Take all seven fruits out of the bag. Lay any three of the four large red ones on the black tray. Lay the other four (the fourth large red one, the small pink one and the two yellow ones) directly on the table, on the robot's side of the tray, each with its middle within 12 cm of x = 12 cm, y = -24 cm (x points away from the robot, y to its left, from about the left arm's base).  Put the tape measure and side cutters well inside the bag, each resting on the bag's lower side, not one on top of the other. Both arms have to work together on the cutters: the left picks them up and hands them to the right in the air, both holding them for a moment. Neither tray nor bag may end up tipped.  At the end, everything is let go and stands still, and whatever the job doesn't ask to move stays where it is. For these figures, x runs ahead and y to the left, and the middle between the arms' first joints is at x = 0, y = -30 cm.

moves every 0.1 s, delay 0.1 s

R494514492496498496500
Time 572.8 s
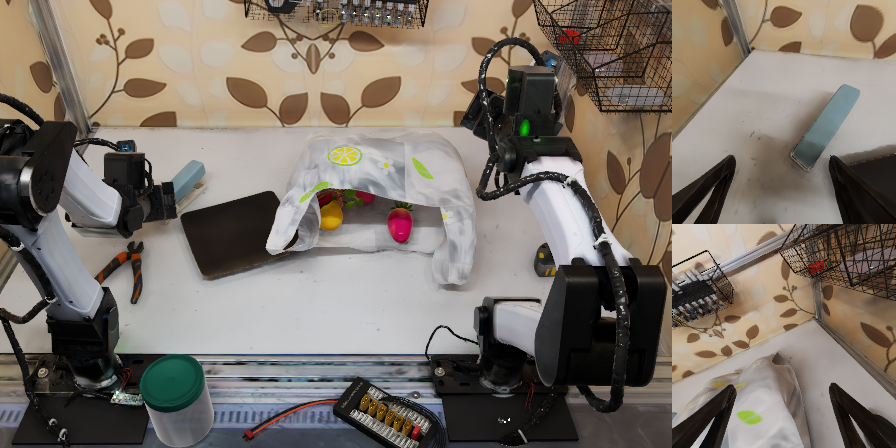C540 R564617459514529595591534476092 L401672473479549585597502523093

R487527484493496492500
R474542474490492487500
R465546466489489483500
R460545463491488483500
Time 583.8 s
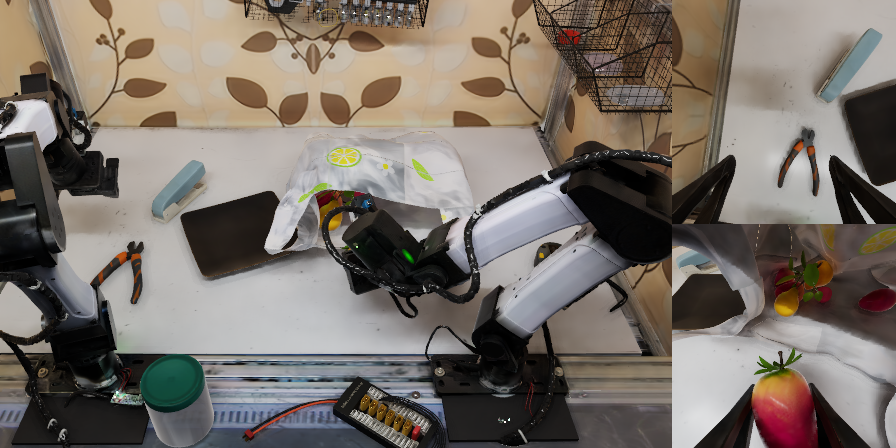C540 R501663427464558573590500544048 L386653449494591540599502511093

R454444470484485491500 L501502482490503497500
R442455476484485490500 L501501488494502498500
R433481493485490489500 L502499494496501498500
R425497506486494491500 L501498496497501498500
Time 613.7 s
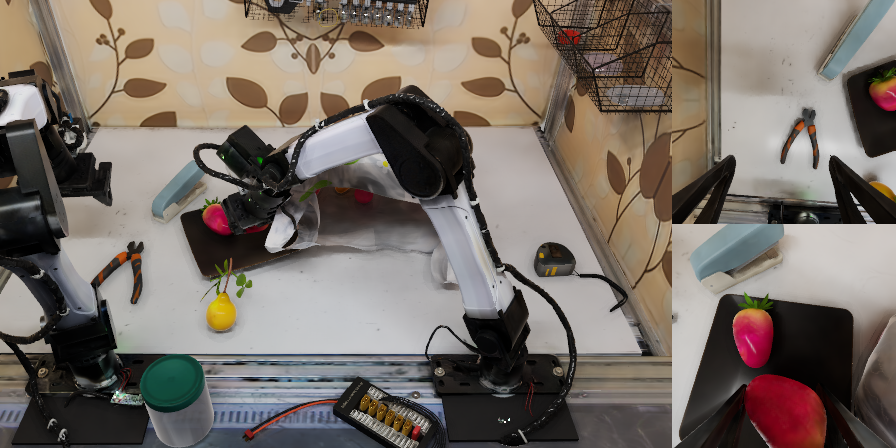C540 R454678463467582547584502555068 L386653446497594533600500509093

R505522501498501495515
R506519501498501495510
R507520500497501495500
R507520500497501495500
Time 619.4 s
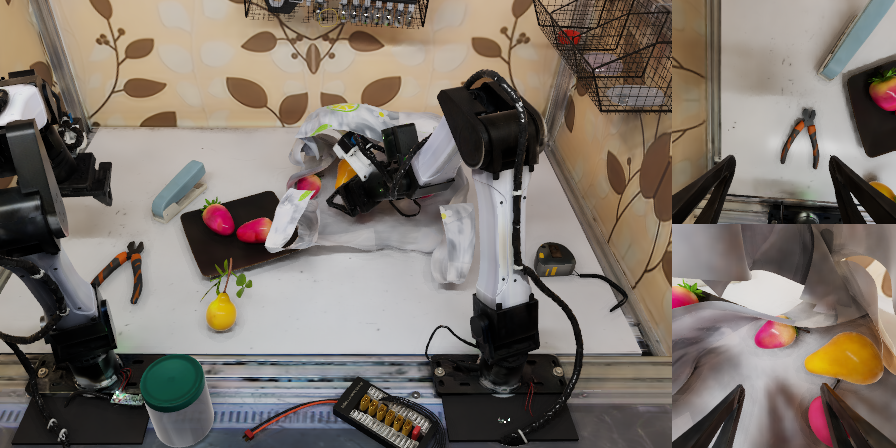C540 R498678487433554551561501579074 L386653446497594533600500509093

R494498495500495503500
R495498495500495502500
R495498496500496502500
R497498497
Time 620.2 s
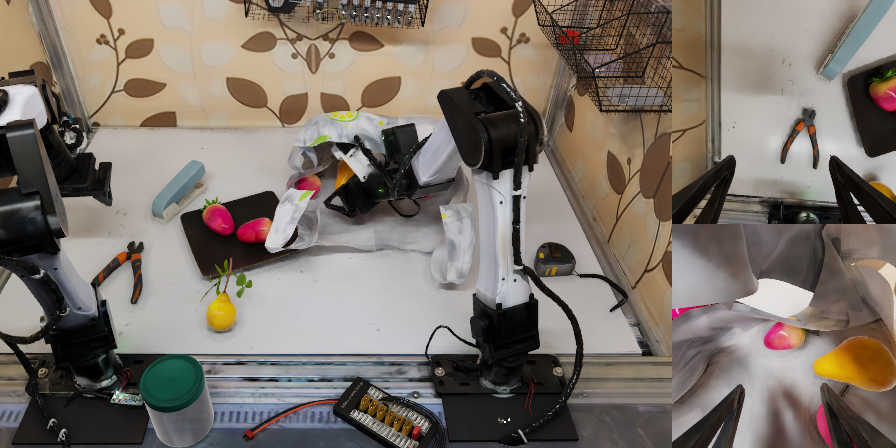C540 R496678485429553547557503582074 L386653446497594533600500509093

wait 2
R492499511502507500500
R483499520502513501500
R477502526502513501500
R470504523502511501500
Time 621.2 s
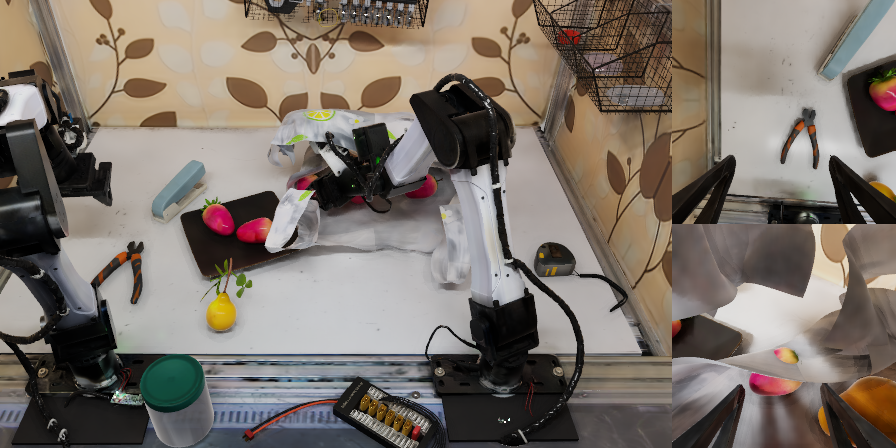C540 R484680497433550555564500577074 L386653446497594533600500509093

R493515501497501498500
R497512498496502498500
R500510496496502498495
R500510495496502498495
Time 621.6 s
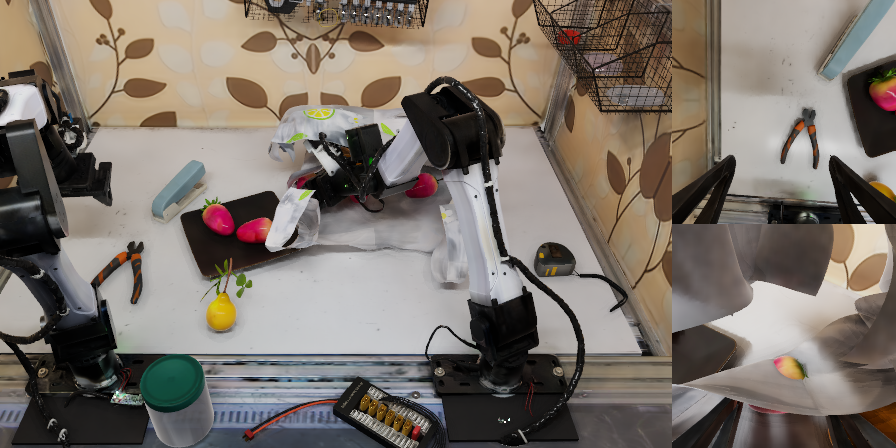C540 R482682498433550555563500577073 L386653446497594533600500509093

R500510495496502498491
R500510495497502498491
R500510495497502498491
R500509495496501499491
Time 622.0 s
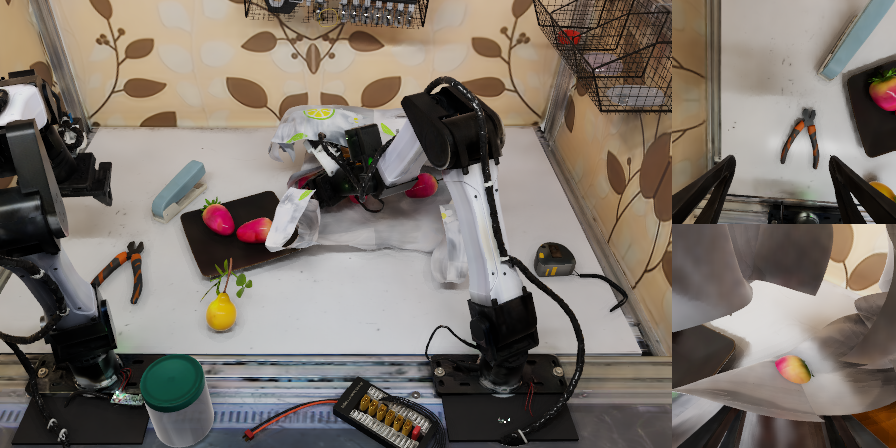C540 R482682498434551555564500577063 L386653446497594533600500509093

R501509496496501499491
R501508496497500499491
R501508496497500499491
R501508496497500499495
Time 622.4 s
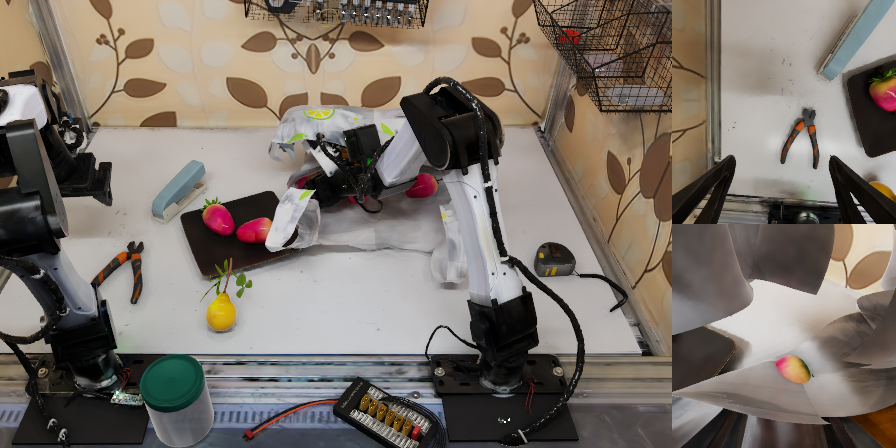C540 R482682498434551556565500576060 L386653446497594533600500509093

R501508496497500499495
R501501496497501499495
R501495496497502499506
R501493496497501499500
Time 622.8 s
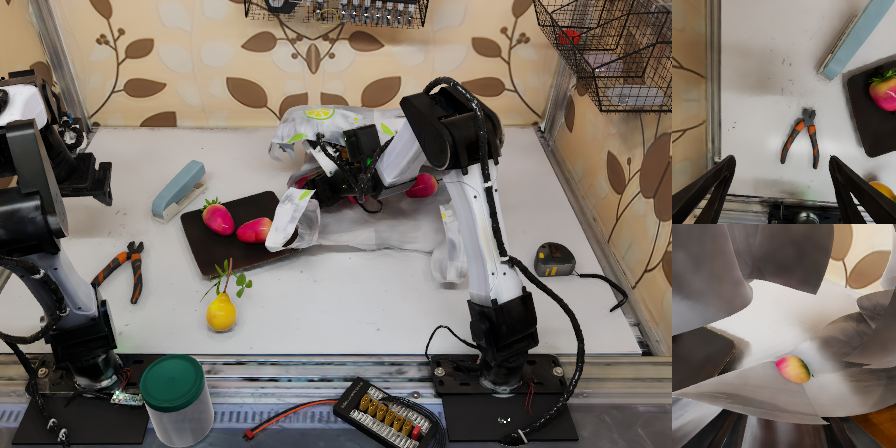C540 R482682498435551556565501576060 L386653446497594533600500509093

R502491496498499499500
R502491496
R502491496
R501491496
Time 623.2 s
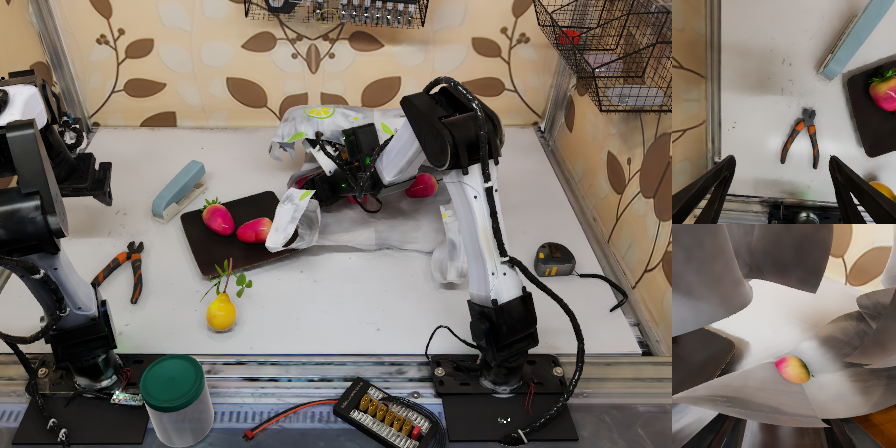C540 R482682498435553555566502575060 L386653446497594533600500509093

R501492496
R501492498
R500492499
R499492501
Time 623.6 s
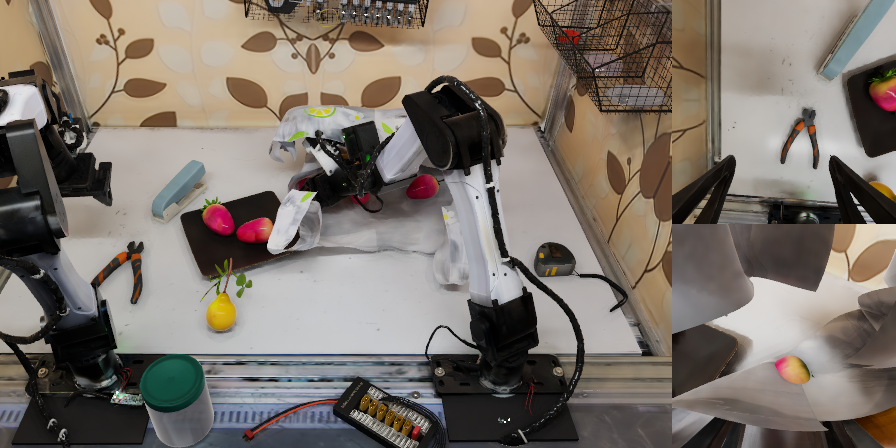C540 R482682497436555553565503576060 L386653446497594533600500509093

R499492502503499501500
R499493503503500501500
R499493503503500501500
R499493503503500501500
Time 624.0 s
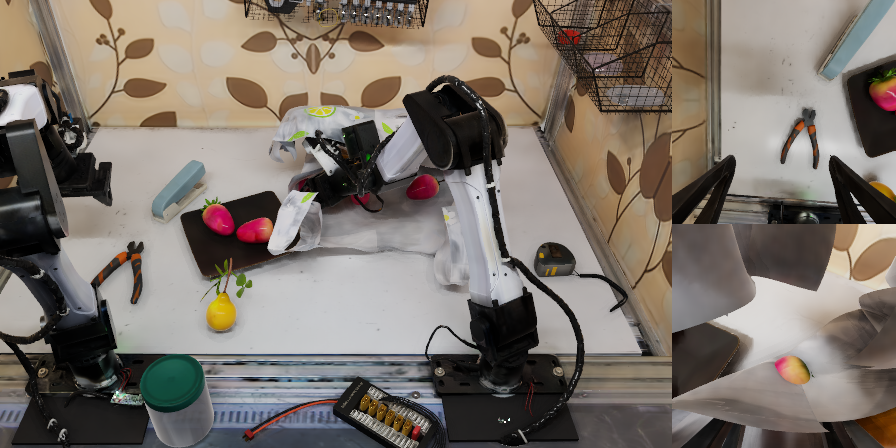C540 R482682496436555553565503576060 L386653446497594533600500509093

R499493503503500501500
R499493503503500501500
R499493503
R499493503
R499494503
R499494503
R499494503
R499494503
R499494503
R499495502
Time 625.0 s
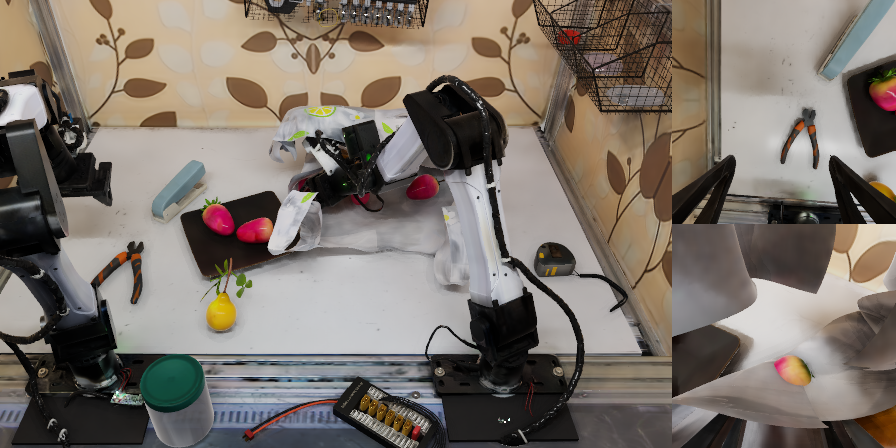C540 R482681496435554554565502576060 L386653446497594533600500509093

R500497502
R500498501
hold
hold
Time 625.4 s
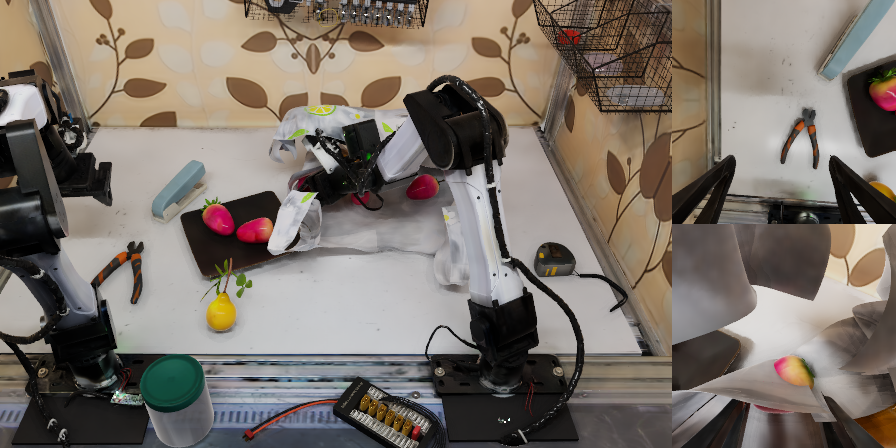C540 R482680497435553554565502576060 L386653446497594533600500509093

hold
R512502491500501501500
R523504482501502501500
R532504473501506501500
R535502472501511501500
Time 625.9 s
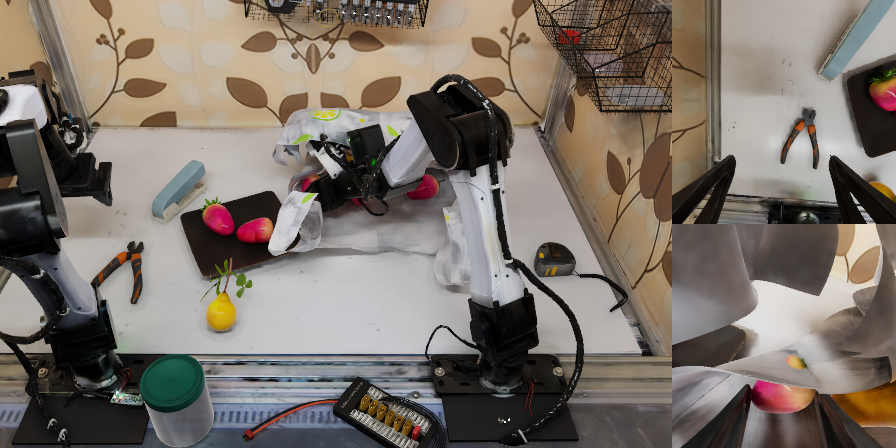C540 R487680491435552555565501576060 L386653446497594533600500509093

R534504468499517501500
R531504465498522501500
R531503463498526501500
R526499461499527501500
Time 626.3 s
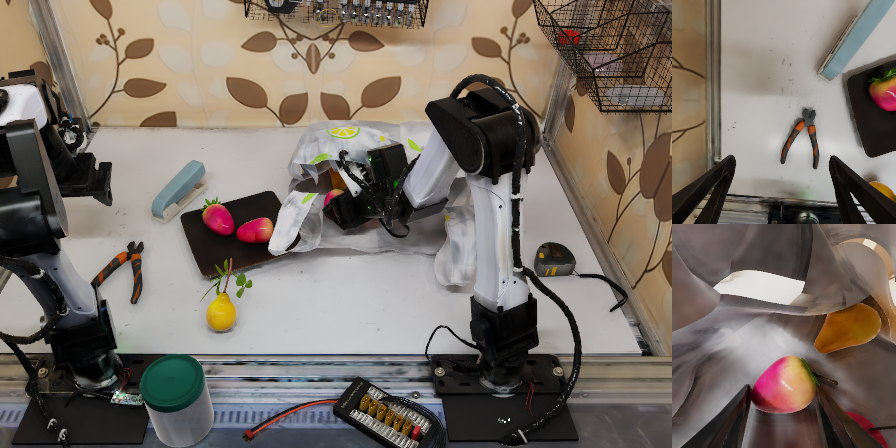C540 R498681477445554564576501565060 L386653446497594533600500509093

R526498461499528500500
R529499462498529499500
R528499461498529498500
R527502457498528498500
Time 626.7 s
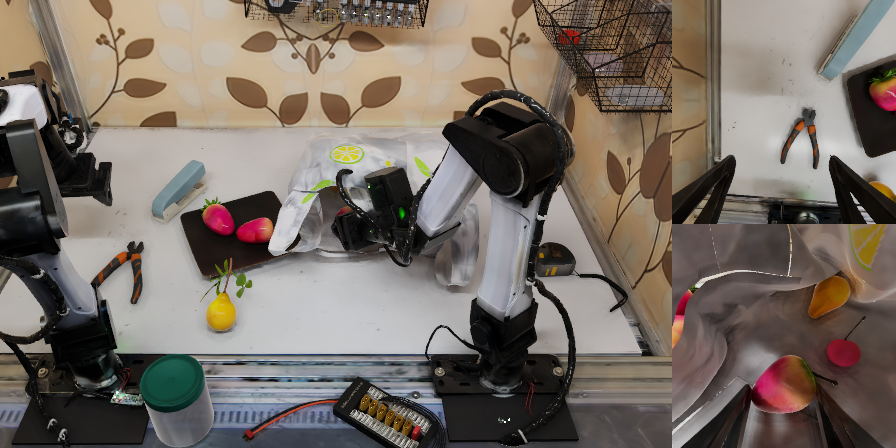C540 R502678462459553574587500548060 L386653446497594533600500509093

R524509451497524495500
R525515447495521493500
R525516441493510491500
R526515435492501489500
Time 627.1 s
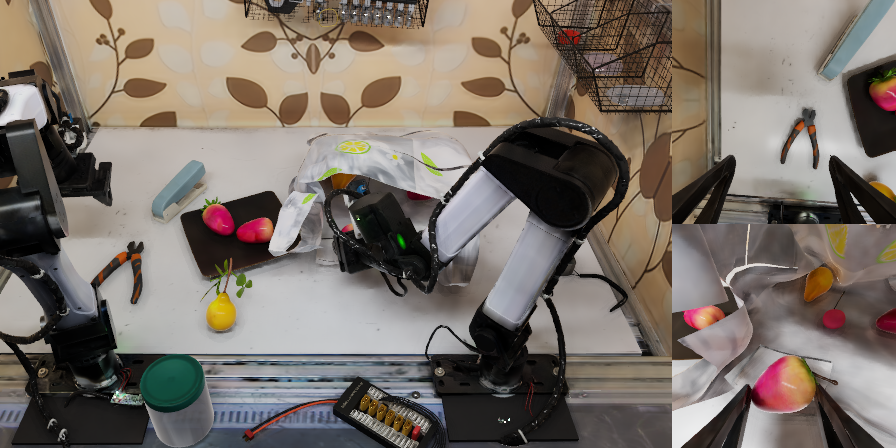C540 R502676443466554577592501540060 L386653446497594533600500509093

R513513436490486488500
R498514439488474486500
R485513451489470486500
R476511455489466487500
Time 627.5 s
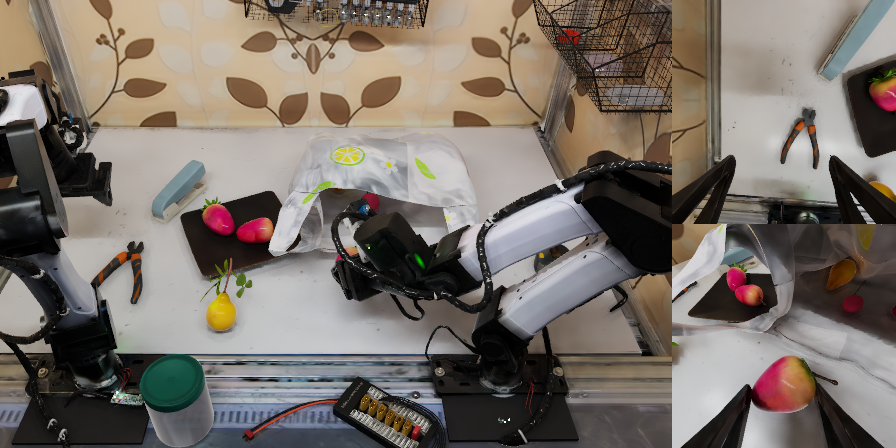C540 R500673425451558565581502559060 L386653446497594533600500509093

R455504462493467491500
R436494467497468497500
R423495471500472500500
R420498476502476502500
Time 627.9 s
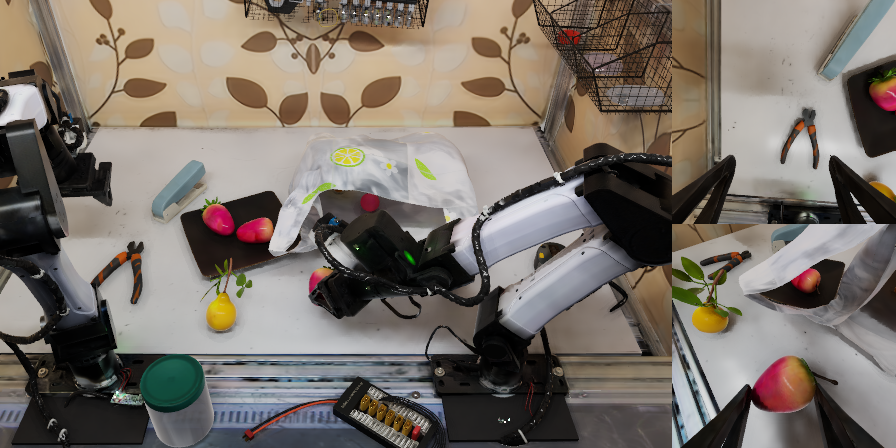C540 R485675414438565543558502581060 L386653446497594533600500509093

R429498482503481504500
R435495487504485506500
R449503494503490505500
R458512499502494503500
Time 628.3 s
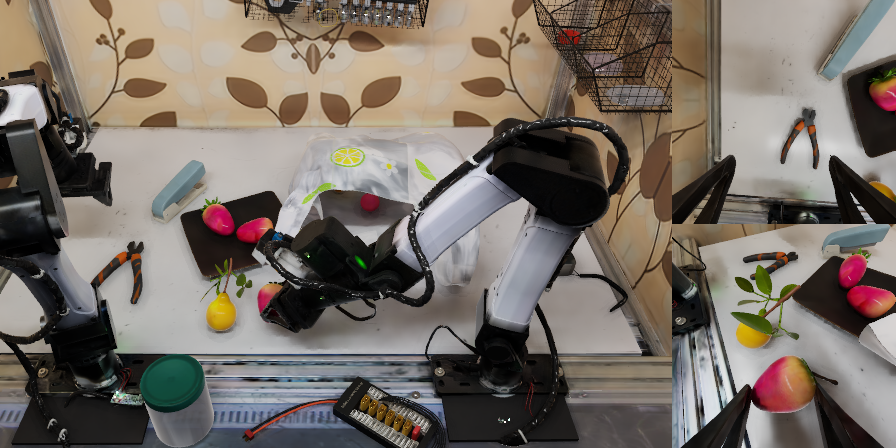C540 R466676410430563533543501590060 L386653446497594533600500509093

R473521504501498500500
R483523506500501498500
R489515505500502498516
R491507505500502499516
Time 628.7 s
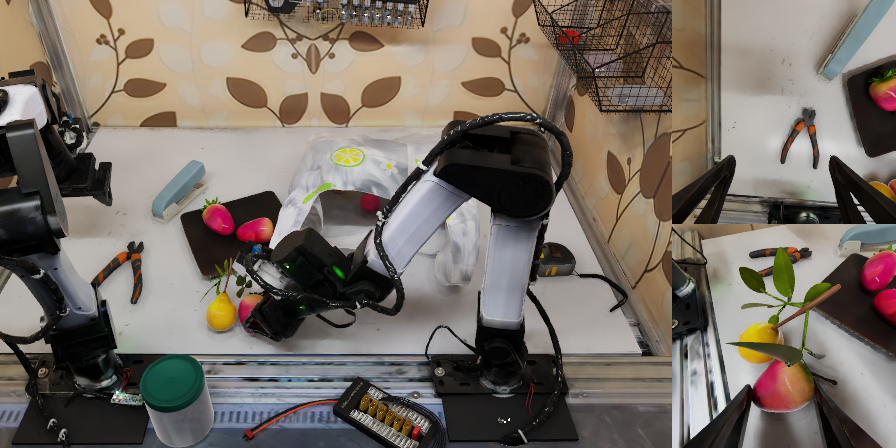C540 R461682410430564531542501591069 L386653446497594533600500509093

R494504505500502500510
R496506504
R496507503
R497508503
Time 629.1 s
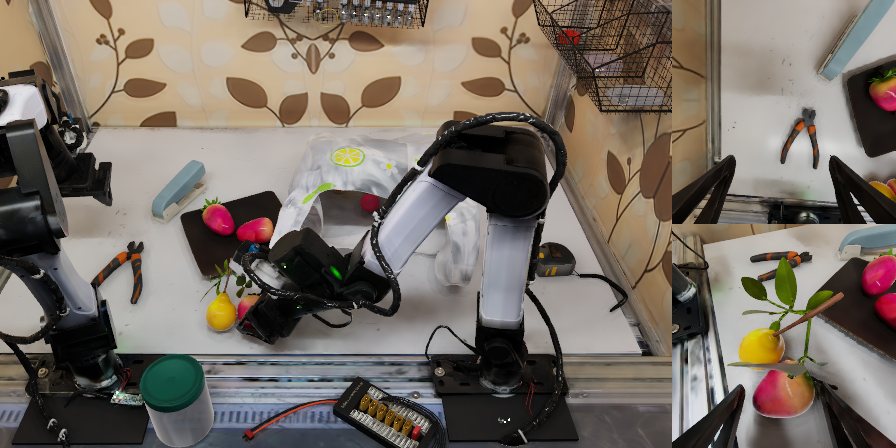C540 R460681410429563532542501591074 L386653446497594533600500509093

R498507503500502498500
R499503503
R499501502
R500501502
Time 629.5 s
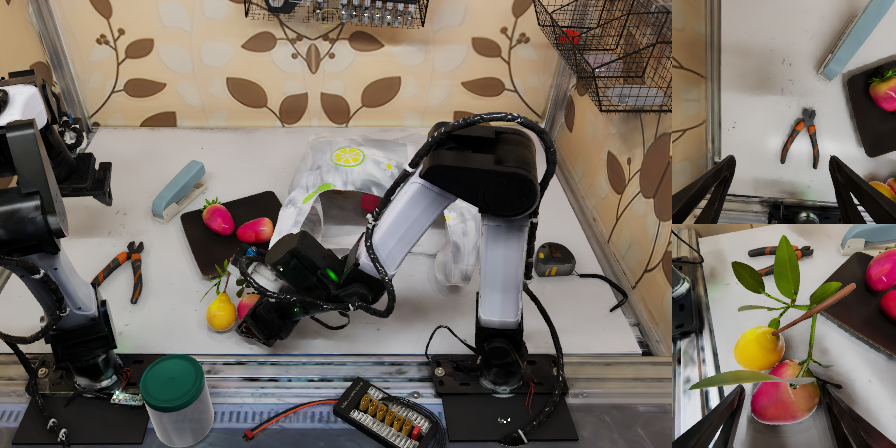C540 R460683411430564532542500591074 L386653446497594533600500509093

hold
hold
hold
hold
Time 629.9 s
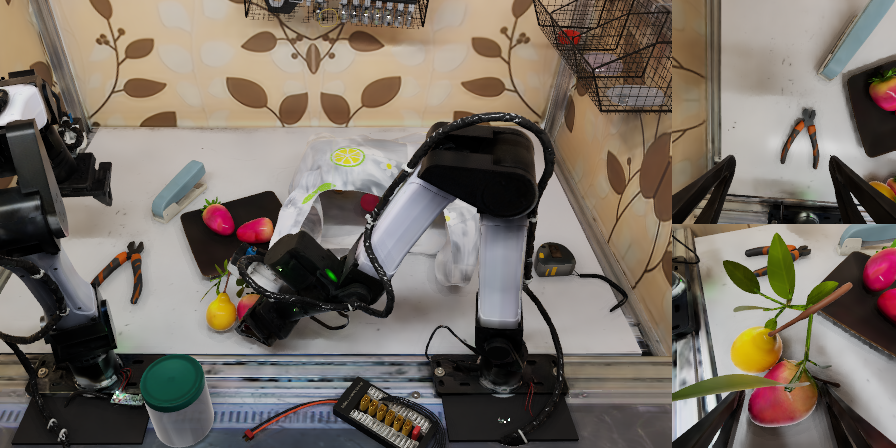C540 R460683411431564533543500590074 L386653446497594533600500509093

hold
hold
hold
R518499495499501496500
R536499490499503492500
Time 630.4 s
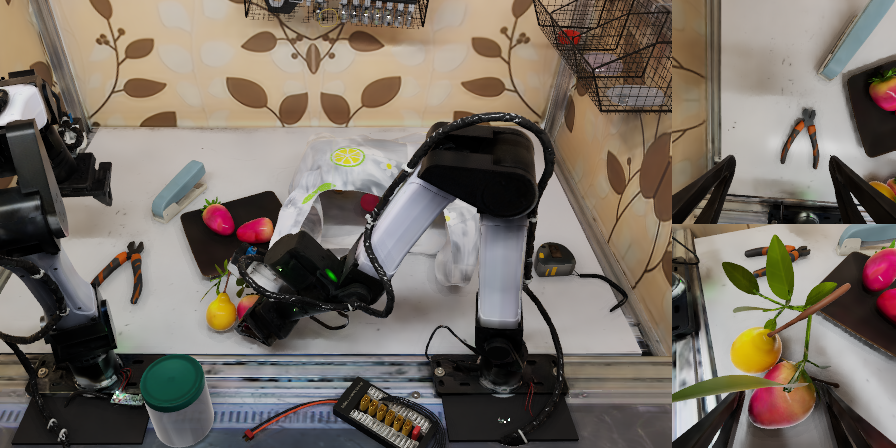C540 R461683411431564534544500590074 L386653446497594533600500509093

R553493490499506492500
R562490491499509492500
R575496503498517492500
R586505514498523490500
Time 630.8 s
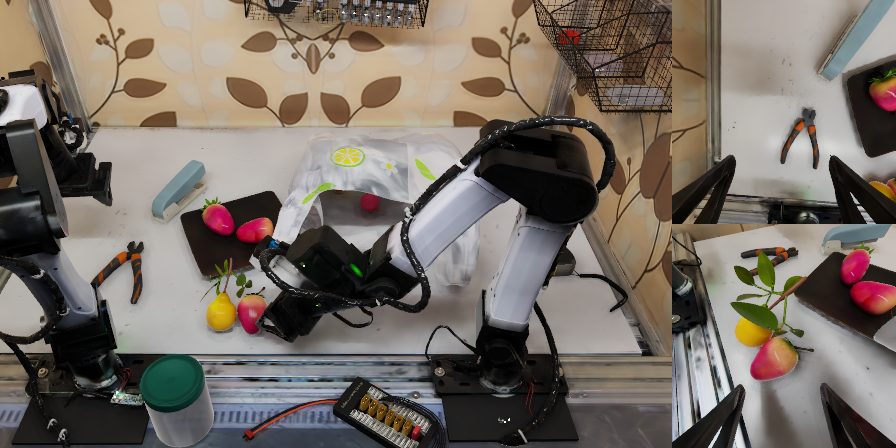C540 R473676409434564538550500586074 L386653446497594533600500509093

R593509522499529491500
R594508526500533493500
R574506529504537500495
R556506530507539505495
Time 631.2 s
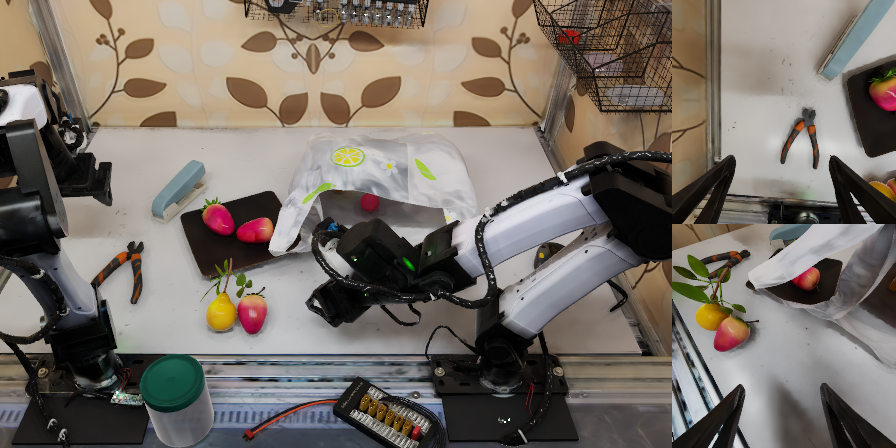C540 R496671416445561556573503569073 L386653446497594533600500509093

R539511528509539505491
R531513525510537506491
R520508529510531506491
R514503535510526506491
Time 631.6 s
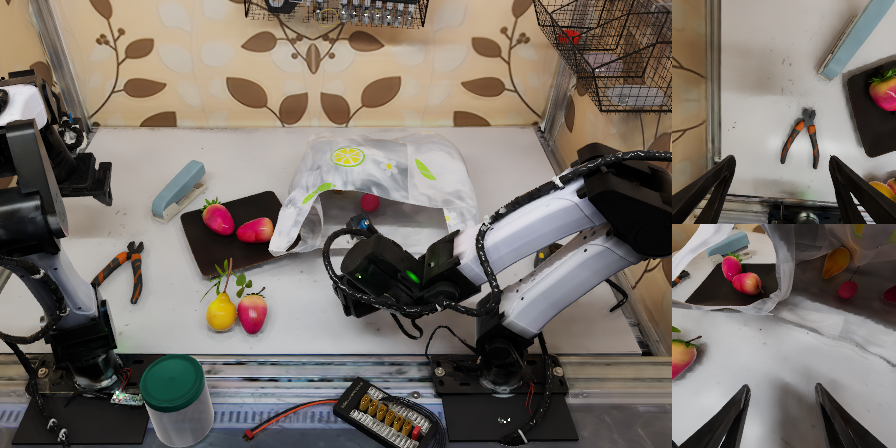C540 R504677424469555577593500538059 L386653446497594533600500509093

R507498541507516504491
R501495544504508502491
R500492544503506500491
R498492542501505499491
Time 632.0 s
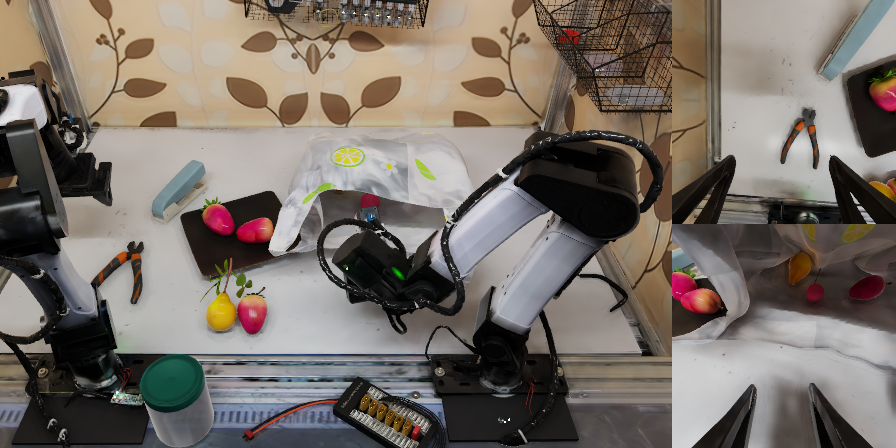C540 R507677437481552583597501522047 L386653446497594533600500509093

R504493539500510498491
R512493537499516497491
R516493534499518497532
R521495533499520497535
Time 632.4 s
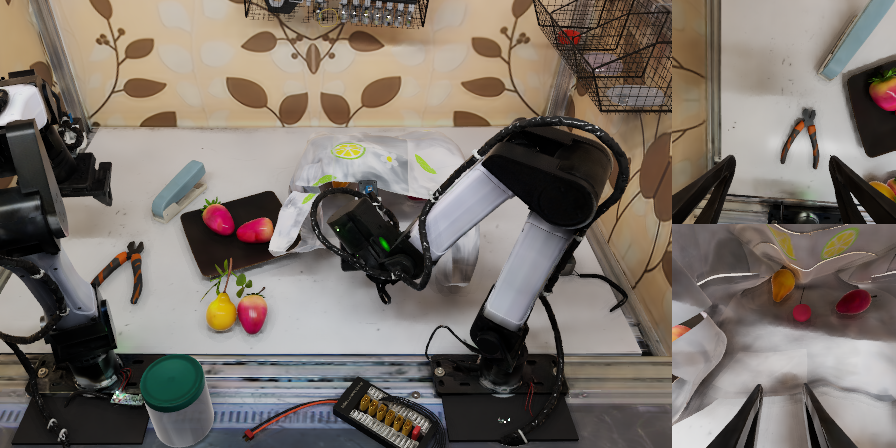C540 R508673452494551586600503506062 L386653446497594533600500509093

R533503533499522496520
R540508534498523496500
R545511534498524496500
R545510533498525496500
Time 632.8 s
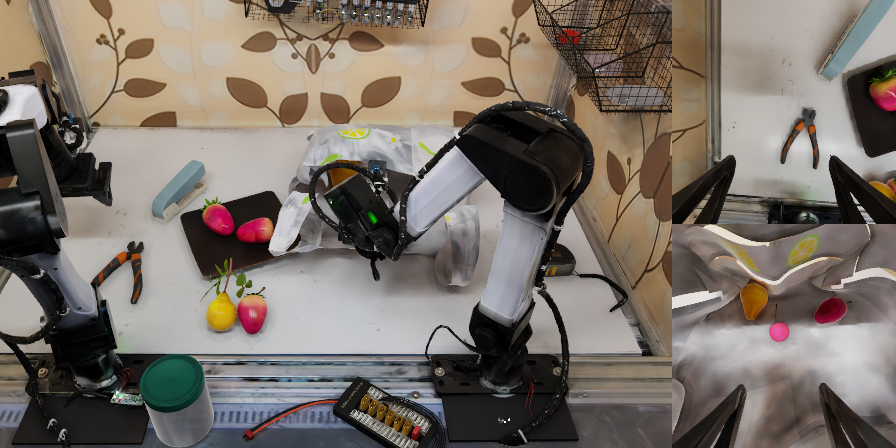C540 R516674463512551585599502485072 L386653446497594533600500509093

R543509533499524496500
R544509532498524496500
R542510528498523496500
R539510524497521495500
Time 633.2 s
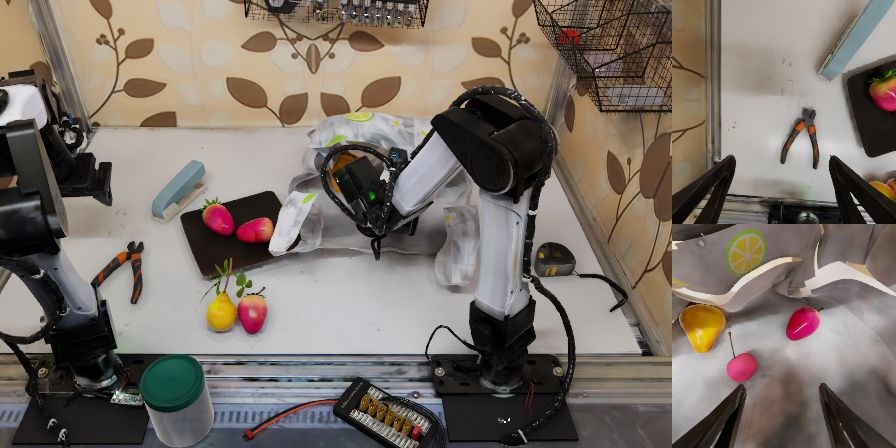C540 R529677477534551579591503459072 L386653446497594533600500509093

R527509516497514496500
R518508509496508496500
R512506500496504496500
R509505497496502496500
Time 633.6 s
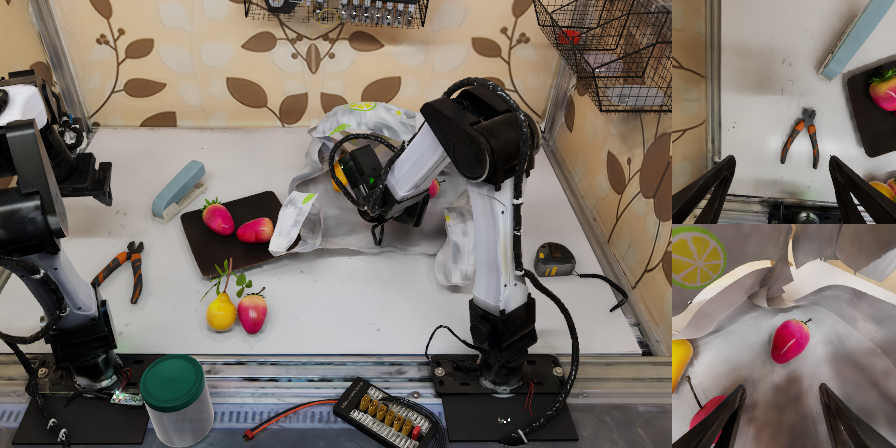C540 R532678482540551576588503452072 L386653446497594533600500509093

R509504495496502496500
R509505494496502496500
R509505495496502496500
R509504495496502496500
R508504495497501496500
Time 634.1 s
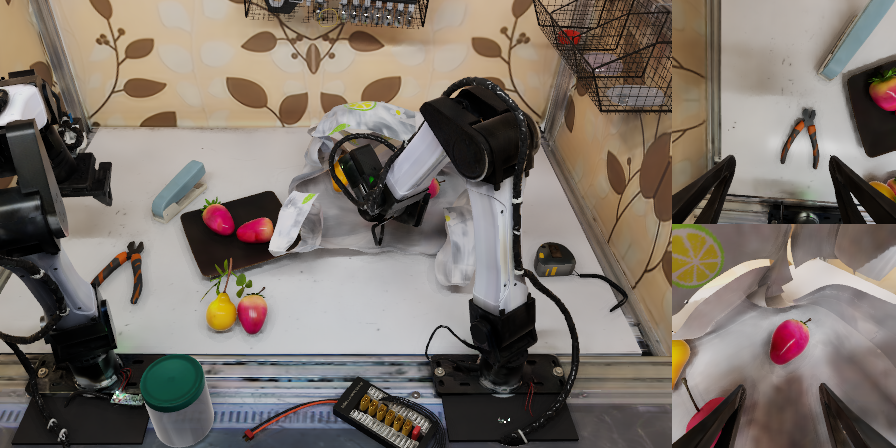C540 R533679482541552575587501451072 L386653446497594533600500509093

R506502497498501497500
R503501498
R503501498
R501501499
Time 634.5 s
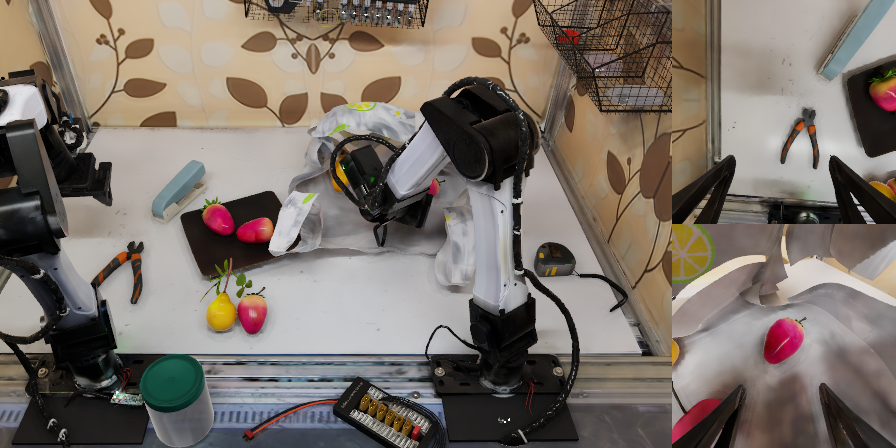C540 R534679481543552574587499450072 L386653446497594533600500509093

hold
hold
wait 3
R502502513501497501500
R503504526502495502500
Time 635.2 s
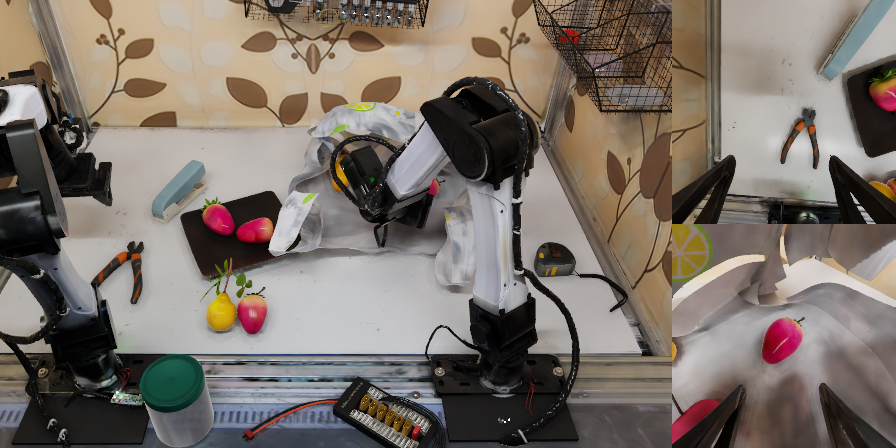C540 R534679481543552574587498450072 L386653446497594533600500509093

R508506534501495502500
R508506538501494503500
R505503539502494504500
R504502539503494504500
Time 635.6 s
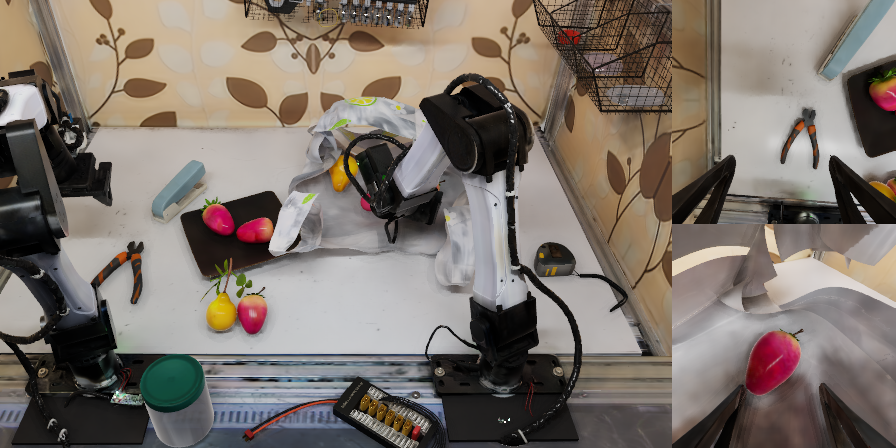C540 R542683490545552572586496449072 L386653446497594533600500509093

R505502531502496503500
R506503524502498503500
R500500516502498503500
R495498512502497503500
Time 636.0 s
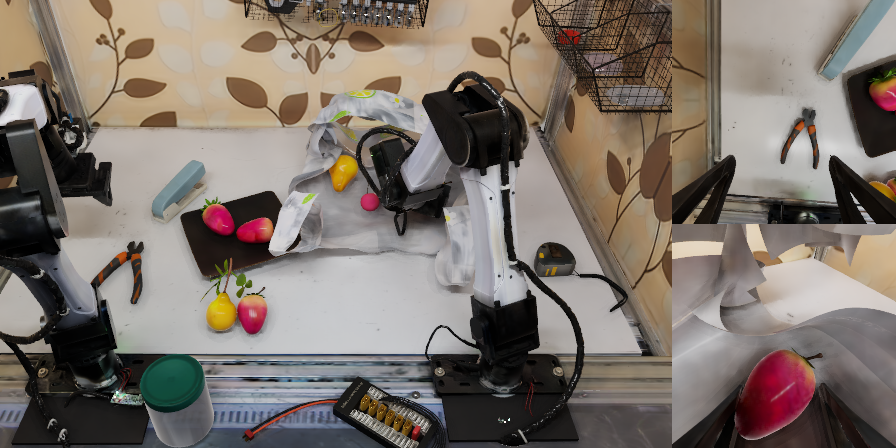C540 R547685496547552571585496447072 L386653446497594533600500509093

R491496509502496503495
R491496508502496503495
R491497508502496504491
R491497508502496504491
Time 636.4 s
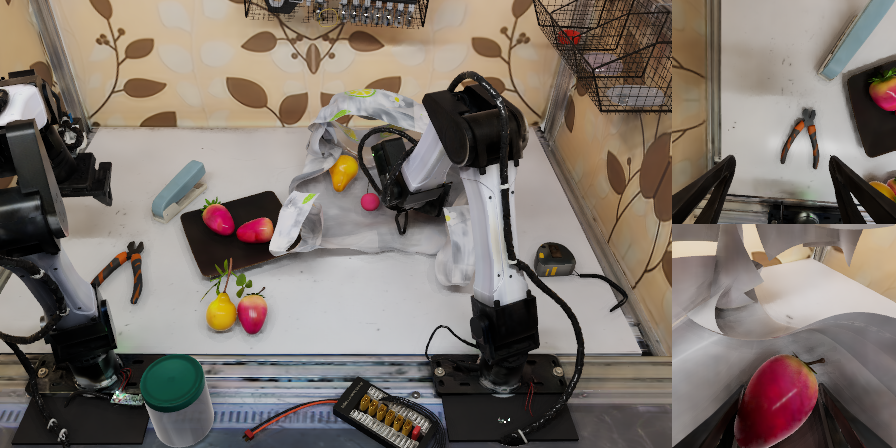C540 R546685497546552572585496448065 L386653446497594533600500509093

R492497507502497503491
R495498505501498502491
R497499503501499501491
R498499501500499501491
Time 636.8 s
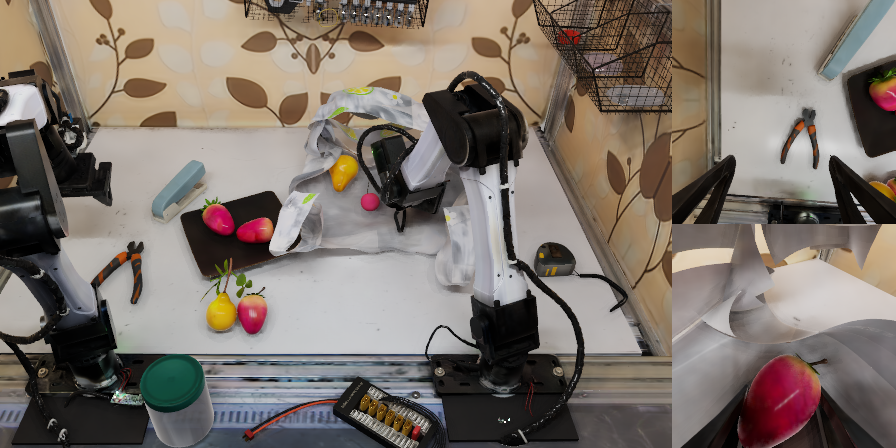C540 R545685498543552573587498450059 L386653446497594533600500509093

R499499500500500500491
R500499499500500500495
R501499499500500500495
R500494499499499500495
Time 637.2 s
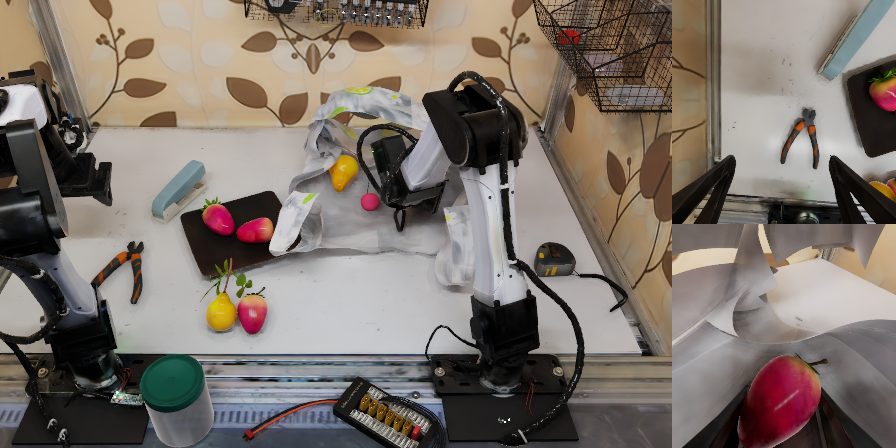C540 R544685499543552574587499451059 L386653446497594533600500509093

R498488499498498500506
R499485499499499500500
R501482499501501500500
R502482500
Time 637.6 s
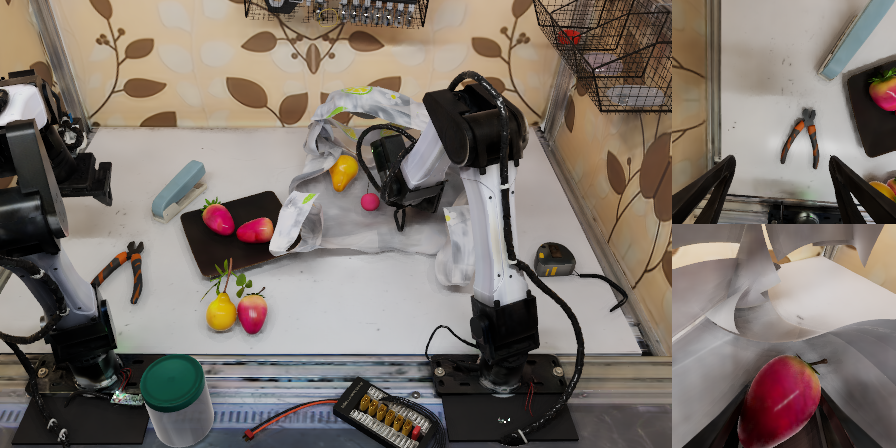C540 R544684498542554573587498452059 L386653446497594533600500509093

R502484500
R502486500
R502486500
R502486500
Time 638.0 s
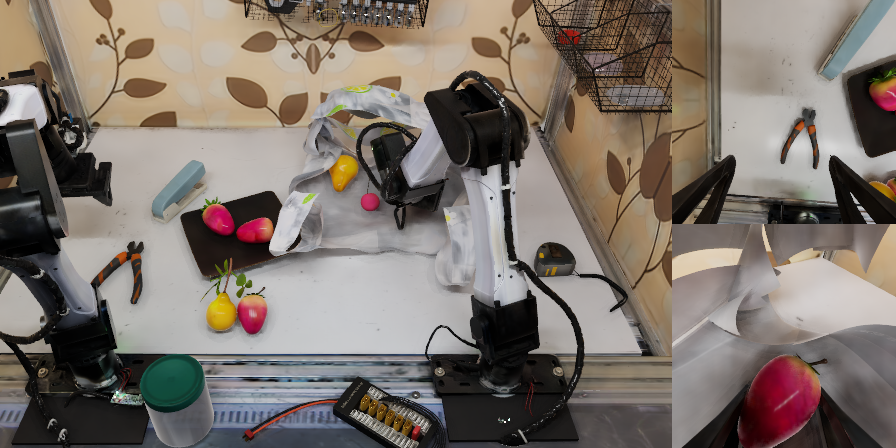C540 R544684498542554573587497452059 L386653446497594533600500509093

R501487500
R501492500
R502498499
R502501499
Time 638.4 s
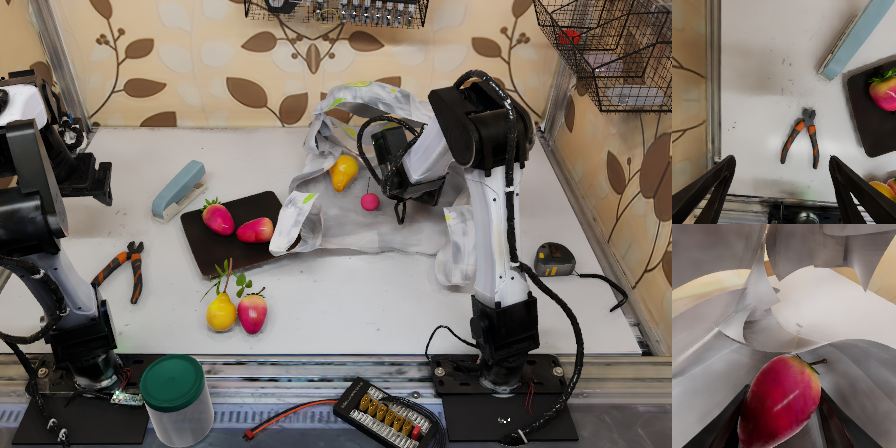C540 R544680499542553574587499451059 L386653446497594533600500509093

R502501499
R502501499
hold
hold
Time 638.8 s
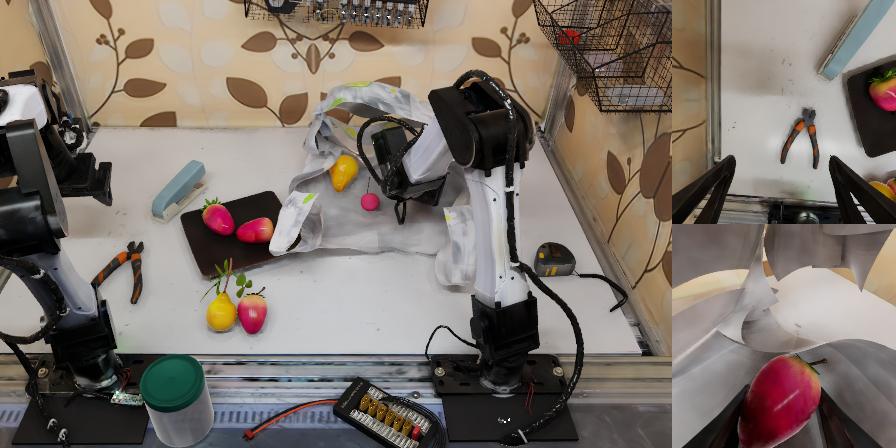C540 R544680499542553574587498451059 L386653446497594533600500509093

hold
R495503484500501500500
R490505468500502499500
R482504458500498499500
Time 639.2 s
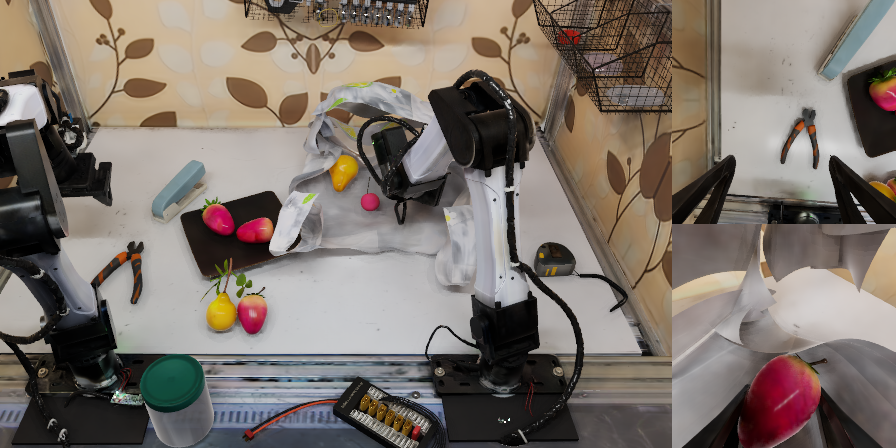C540 R545680496544552573586499449059 L386653446497594533600500509093

R472502456500493500500
R465499459500486501500
R461499461500481501500
R459499460500478501500
